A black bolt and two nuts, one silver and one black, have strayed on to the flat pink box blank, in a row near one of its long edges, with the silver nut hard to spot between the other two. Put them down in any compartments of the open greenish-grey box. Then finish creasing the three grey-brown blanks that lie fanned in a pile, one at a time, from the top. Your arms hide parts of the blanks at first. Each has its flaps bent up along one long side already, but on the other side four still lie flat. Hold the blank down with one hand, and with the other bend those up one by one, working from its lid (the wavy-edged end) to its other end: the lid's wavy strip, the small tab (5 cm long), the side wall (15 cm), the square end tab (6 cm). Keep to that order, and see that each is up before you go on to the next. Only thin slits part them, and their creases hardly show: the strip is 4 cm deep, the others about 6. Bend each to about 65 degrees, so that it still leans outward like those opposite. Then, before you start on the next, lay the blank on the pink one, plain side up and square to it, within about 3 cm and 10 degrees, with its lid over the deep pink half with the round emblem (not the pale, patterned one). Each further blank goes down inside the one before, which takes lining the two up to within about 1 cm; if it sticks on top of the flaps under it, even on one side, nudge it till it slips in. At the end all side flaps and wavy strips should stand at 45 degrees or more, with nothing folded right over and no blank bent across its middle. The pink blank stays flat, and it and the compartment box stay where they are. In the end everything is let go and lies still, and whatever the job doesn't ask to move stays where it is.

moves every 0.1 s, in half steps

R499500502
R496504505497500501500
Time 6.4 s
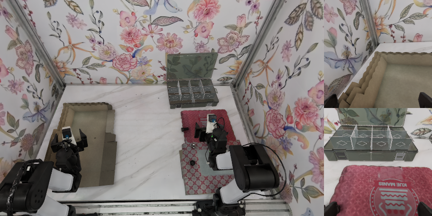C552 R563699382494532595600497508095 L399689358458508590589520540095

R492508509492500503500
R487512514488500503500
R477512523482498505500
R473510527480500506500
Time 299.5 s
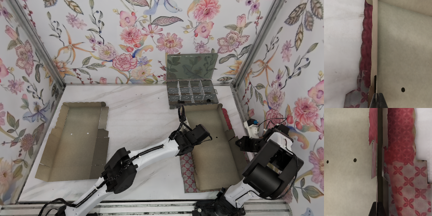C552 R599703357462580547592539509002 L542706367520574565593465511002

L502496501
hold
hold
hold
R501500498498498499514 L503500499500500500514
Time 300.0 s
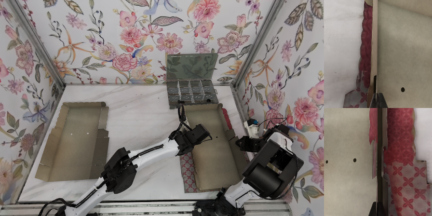C552 R599703357462580547592539508004 L543706367520573565593465511004

R501500498498498499510 L503500499500500500511
R500500500498498499505 L501502498499502502506
L497504497499504506500
R504498502 L495504496499504506500
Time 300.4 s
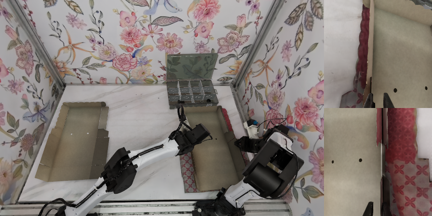C552 R598704356461580546591540508012 L543705367521572566592462512013

R506496502 L497504497499504506500
R506496502 L497504497499502506500
R506496502 L497504497
R506498502 L497504497
R508486501 L491490496
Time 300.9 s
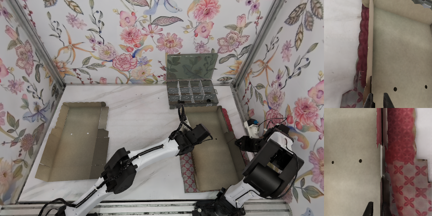C552 R599703357461580546591540508012 L543705367521573565593464511013

R512470498 L485476495
R514452497 L480454491
R514444493 L479434489
R509434489 L476422485
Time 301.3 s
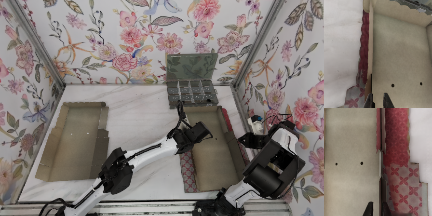C552 R601696358462580546592538508012 L541698365521573565593464511013

R504426486 L476422481
R499444487 L482450486
R493466486 L489476491
R489486484 L491498496
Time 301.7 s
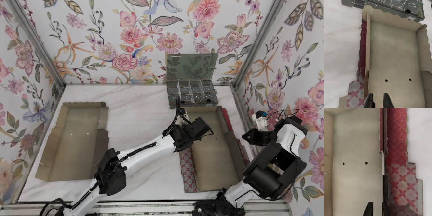C552 R602689357462580545592539508012 L540689363522572566592463510013

R492490488 L490510498
R497490492 L494508499
R498490495 L495506502
R500490496 L495506502
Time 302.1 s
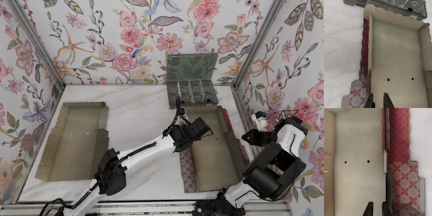C552 R602689357461580545591540508012 L539689363521573565593464510013

R499494497 L497506503
L497504501
L497504501
L497506501
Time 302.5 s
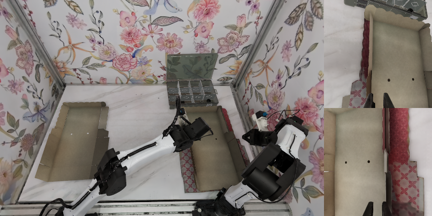C552 R602688356462580546592539509012 L539689363520573565593465510013

L497504501
L500504500
L500506500
L500504500
L500504500
L500506500
L500504500
R499508528500500500524 L500504500
R499512558500500500524 L500504500
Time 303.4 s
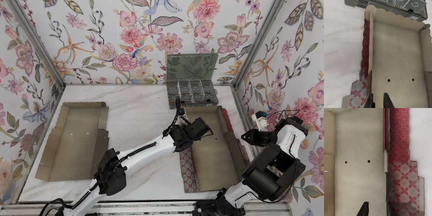C552 R601688357461580545592539509029 L539689363520573565593465511013

R499516572500500500513 L500504500
R503516589 L500504500
R511512596 L500504500
R512508592503506497500 L500504500
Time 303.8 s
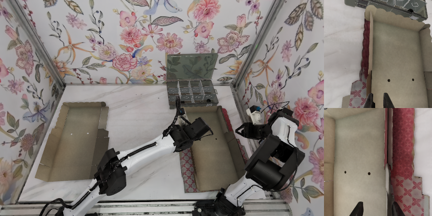C552 R599691366459580543591541510035 L539689363520573565593465511013

R512510597503506499500 L500504500
R510512598503506499500 L500504500
R510512592503506499500
R507512595503506499500
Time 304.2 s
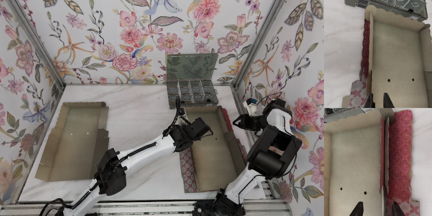C552 R600693379459580544591541510035 L539689363520573565593465511013

R507512595501506498500 L501504498
R508512593
R504520582
R500524565
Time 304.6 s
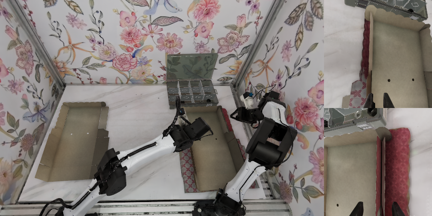C552 R599696391459580543591541510035 L539689363520573565593465511013

R500526555
R500522550
R500522541
R501520533
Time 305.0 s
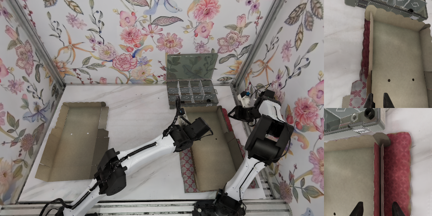C552 R598699395460581543591541508035 L539689363520573565593465511013

R500520526
R498526521
R493532517
R490536513
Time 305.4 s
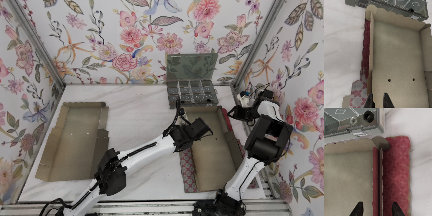C552 R598700396461580545591540509035 L539689363520573565593465511013

R494530513
R496524514
R501520513
R499520513
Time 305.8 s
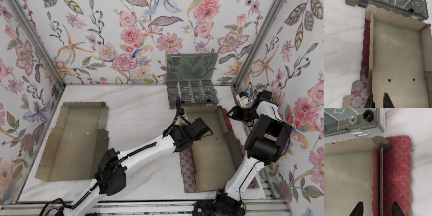C552 R598701396461580545591540509035 L539689363520573565593465511013

R500520511
R498520510
R499518508
R498512506
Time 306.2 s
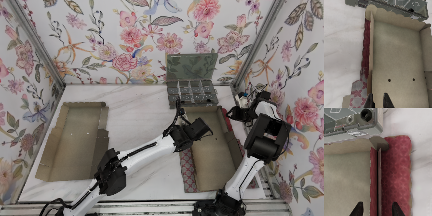C552 R597703397461581544591540508035 L539689363520573565593465511013

R500504504
hold
hold
hold
R489514500
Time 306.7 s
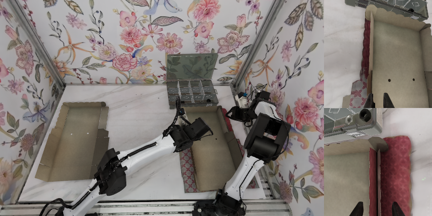C552 R597704398461581545591540508035 L539689363520573565593465511013

R479530498
R476540496500498500495
R477538499502500501495
R486528507505500498495
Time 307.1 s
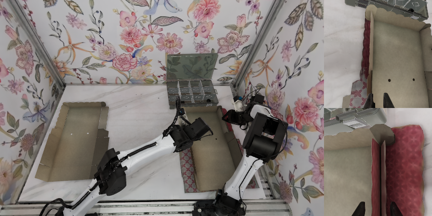C552 R593710396460581543591541508031 L539689363520573565593465511013

R491528507
R497518507505500498494
R501510507503500499494
R506504507503502499494
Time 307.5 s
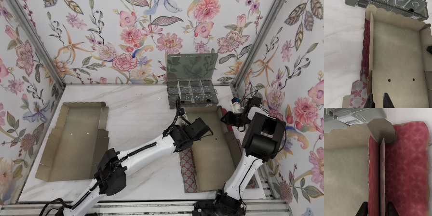C552 R592714397461581544591540508024 L539689363520573565593465511013

R507500505503502499494
R509498504503500499494
R510500502502500501494
R508500501500500500494
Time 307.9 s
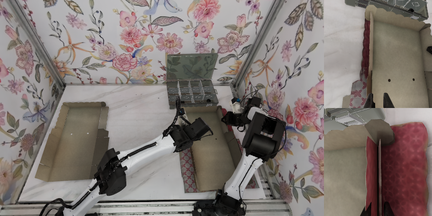C552 R592714397461581544591540508015 L539689363520573565593465511013

R507500503502500501494
R506496502503500499495
R507494503
R507494503
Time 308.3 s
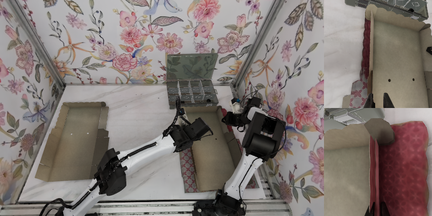C552 R592715397461581544591540508009 L539689363520573565593465511013

R506494502
R506494502503500499511
R506494502503500499511
R506494502502500501507
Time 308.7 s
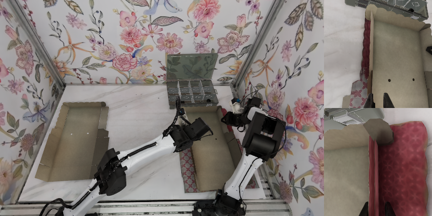C552 R593715397461581544591540508019 L539689363520573565593465511013

R504496502
R501496503
R498496504
R505476504
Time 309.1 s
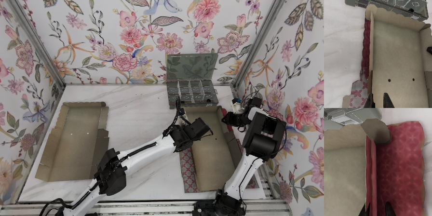C552 R593714397461581544591540507019 L539689363520573565593465511013

R514458504
R520424504
R520398498
R508418491
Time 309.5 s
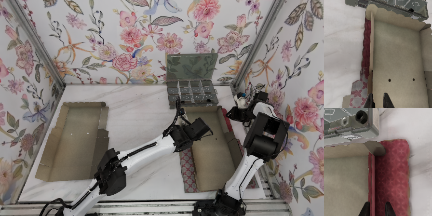C552 R598705400463580547592538508019 L539689363520573565593465511013

R494448484
R484476478494496504500
R485484480496498505500
R488482488
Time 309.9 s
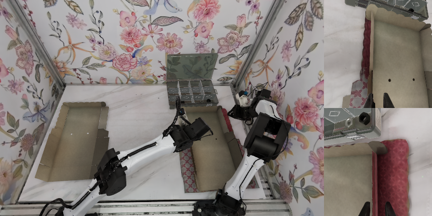C552 R598702399462581544592539507019 L539689363520573565593465511013

R489480491
R490480493
R492484494
R495494496
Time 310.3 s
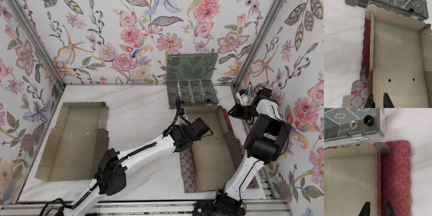C552 R598699398461580545592539508019 L539689363520573565593465511013

R497504497
R497510497
R497508497
R499508497
